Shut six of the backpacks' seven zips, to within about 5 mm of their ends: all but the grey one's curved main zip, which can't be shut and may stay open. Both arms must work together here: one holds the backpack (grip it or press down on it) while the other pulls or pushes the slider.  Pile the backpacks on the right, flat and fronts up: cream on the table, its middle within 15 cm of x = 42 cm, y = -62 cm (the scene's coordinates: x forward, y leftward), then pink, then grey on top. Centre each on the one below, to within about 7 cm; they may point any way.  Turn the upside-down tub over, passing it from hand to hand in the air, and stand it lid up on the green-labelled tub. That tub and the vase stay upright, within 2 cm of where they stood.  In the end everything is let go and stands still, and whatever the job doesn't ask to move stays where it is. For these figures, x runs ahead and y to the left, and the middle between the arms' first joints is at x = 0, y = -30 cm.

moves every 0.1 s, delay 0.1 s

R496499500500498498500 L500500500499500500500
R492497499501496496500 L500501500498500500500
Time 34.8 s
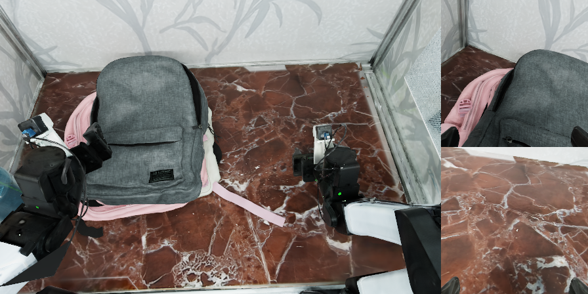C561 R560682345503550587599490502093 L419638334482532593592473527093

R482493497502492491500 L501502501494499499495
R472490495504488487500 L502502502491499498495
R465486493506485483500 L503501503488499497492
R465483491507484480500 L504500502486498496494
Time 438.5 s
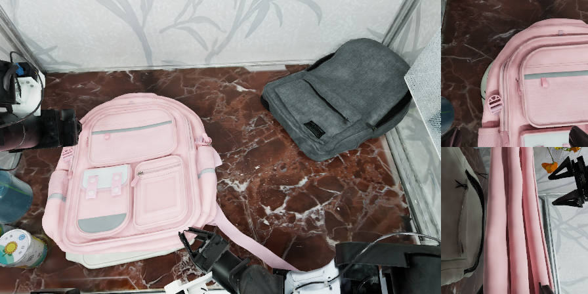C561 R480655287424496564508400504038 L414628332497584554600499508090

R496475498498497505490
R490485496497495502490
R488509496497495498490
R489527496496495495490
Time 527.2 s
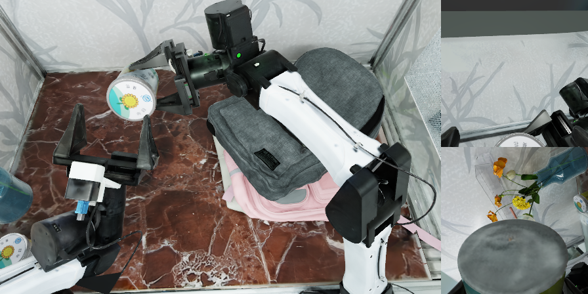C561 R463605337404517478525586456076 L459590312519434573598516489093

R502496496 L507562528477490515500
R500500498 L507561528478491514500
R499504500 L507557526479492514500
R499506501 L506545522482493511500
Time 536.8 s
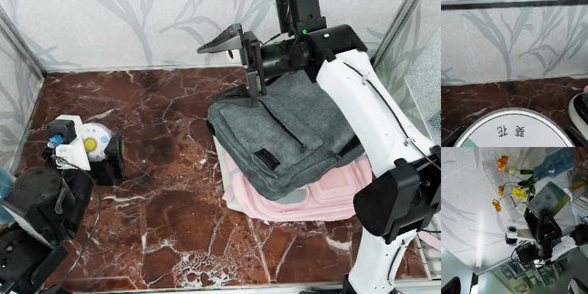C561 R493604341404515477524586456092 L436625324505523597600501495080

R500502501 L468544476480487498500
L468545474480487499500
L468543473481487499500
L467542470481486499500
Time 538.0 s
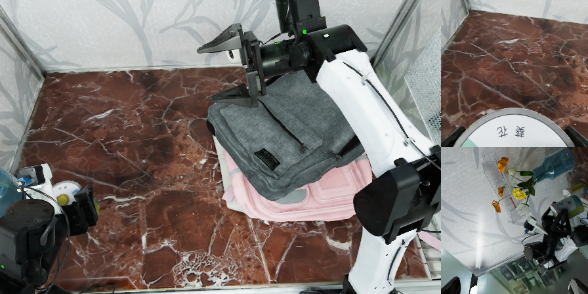C561 R493604341404516477525587456092 L419646303488556582598494518080

L485514489494492503500
L485513490494492503500
L485513490494492503500
L485513489494493503500
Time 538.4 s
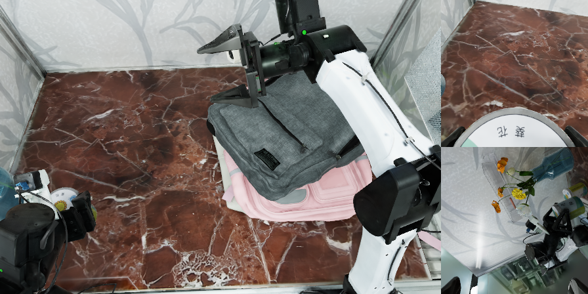C561 R493604341404516477525586456092 L418647301486558580598494521080

L484513489494492503500
L486511491495493503500
L488511493495494503500
L489509494496494504500
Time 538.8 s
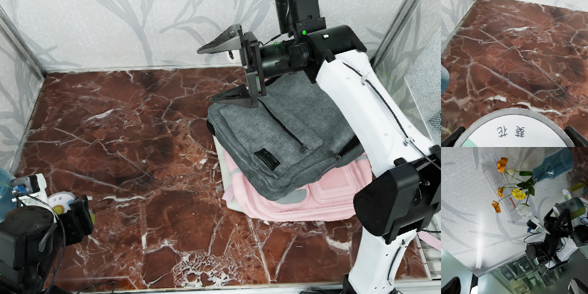C561 R493604341404516477525586456092 L417648299485560579597494523080

L490508495497495503500
L490508496497495503500
L490508496497495504500
L491507497497496503500
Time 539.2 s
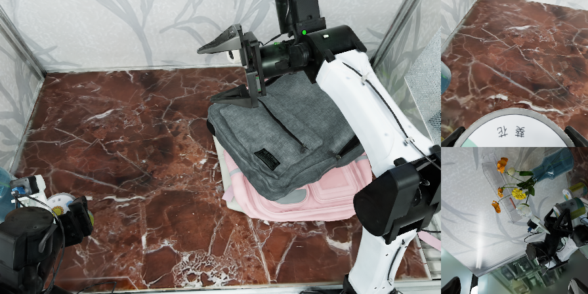C561 R493604341404516477525586456092 L416649299483561578597495525080

L493505497498497503500
L496503499499498502500
L499502500
hold
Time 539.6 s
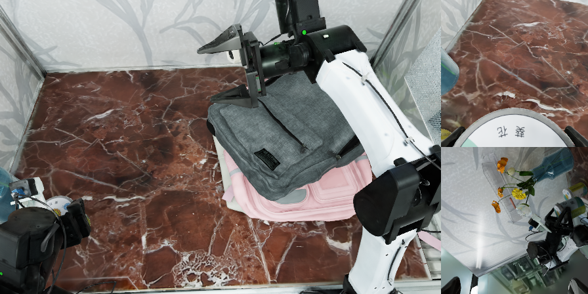C561 R493604341404516477525586456092 L414650298479561576596498528080

hold
hold
hold
hold
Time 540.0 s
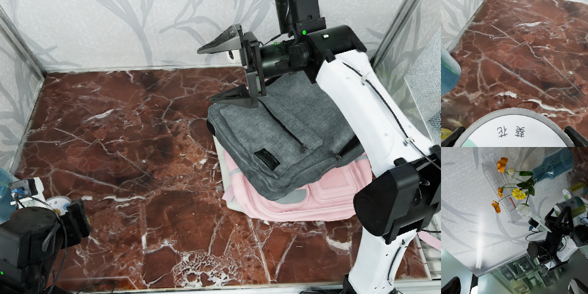C561 R493604341404516477525586456092 L414650298479562576596498528080

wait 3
L497501500501499499500
L493502501502498498500
L484504502505497497500
L479503503509496497500
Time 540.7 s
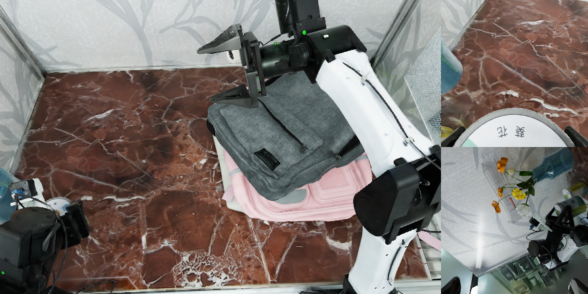C561 R493604341404516477525586456092 L410652297475562575594498533080

L475500503514498501500
L475495505516501505500
L474490503517500508500
L475486503516500510500
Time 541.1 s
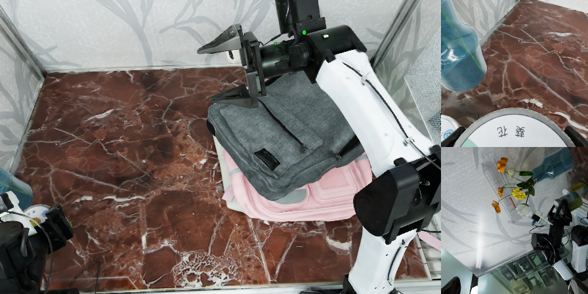C561 R493604341404516477525586456092 L396656294461553575587495549080

L480485502513500510500
L480485500510498509500
L481486496508495507500
L480486493507493506500
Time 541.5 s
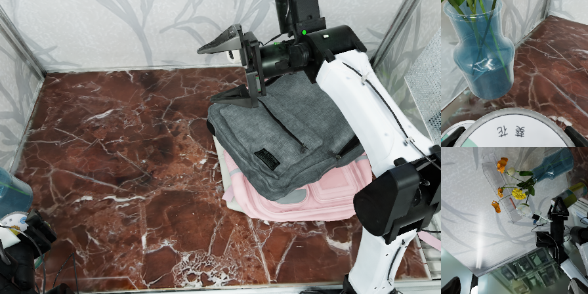C561 R493604341404516477525586456092 L387656290448546572580497559080

L481487490506491505500
L483488490505491505500
L489489493505495505500
L490490496504496504500
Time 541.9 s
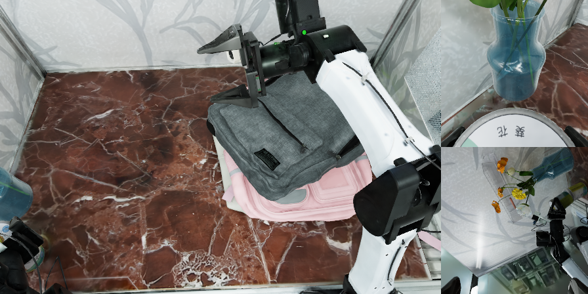C561 R493604341404516477525586456092 L380656284437544564571497571080

L490492498503497503500
L491492500502498502500
L491493502501499502500
L492493504501500502500
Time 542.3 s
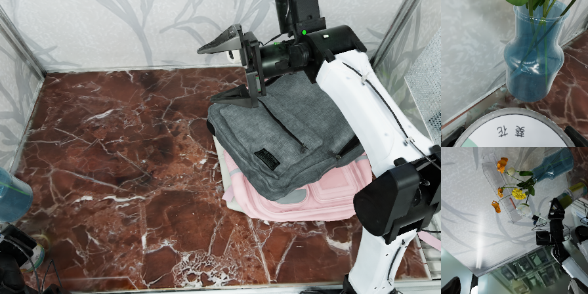C561 R493604341404516477525586456092 L377657282433546558565497576080

L493492505502501502500
L495492504502501502500
L497495505
L499497506501503501500
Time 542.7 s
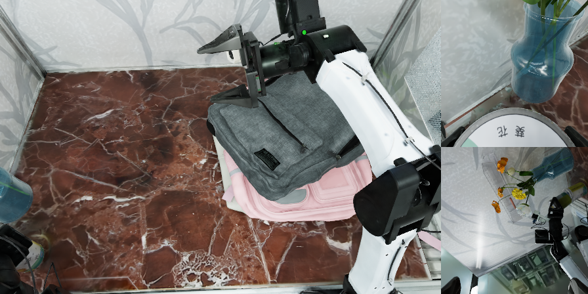C561 R493604341404516477525586456092 L375657281432546557563497578080

L499497506501503501500
L499498506501503501500
L501498505501503501500
L501498505501503501500
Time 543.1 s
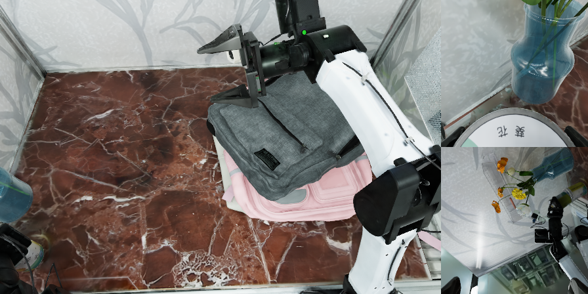C561 R493604341404516477525586456092 L375657282432546557563497578080

L501498504501503501500
L501498504501503501500
L501498504501503501500
L501498504
L501498503
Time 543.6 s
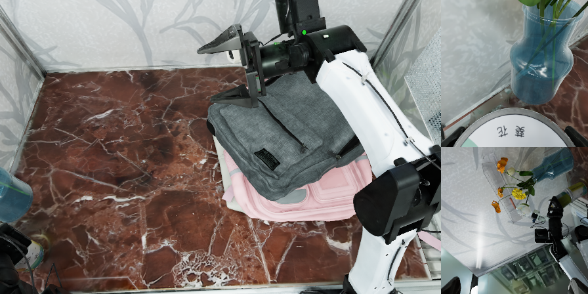C561 R493604341404516477525586456092 L375657282432546558564498577080

L500498502
L500498501
hold
hold
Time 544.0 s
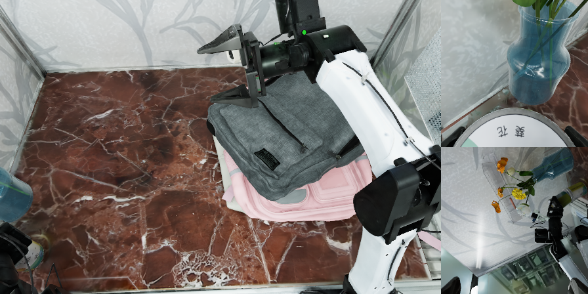C561 R493604341404516477525586456092 L375657283433546559565497576080

hold
hold
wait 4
L500499500500500501514
L500498500500500501514
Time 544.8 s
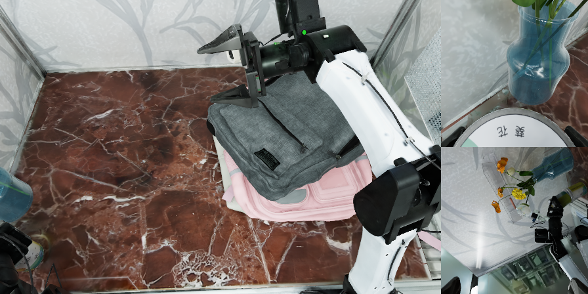C561 R493604341404516477525586456092 L375657283433545559565497576083

L500499499500500500510
L501502499
L501502499
L502502499
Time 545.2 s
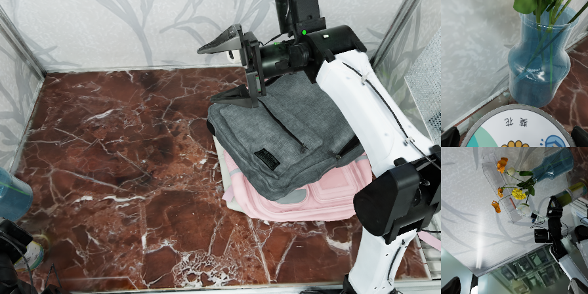C561 R493604341404516477525586456092 L374656283432544559565498576092

L502502500
L502502499
L503502498498500498500
L505502496497500497500
L509499492495500495500
L513498488494500493500
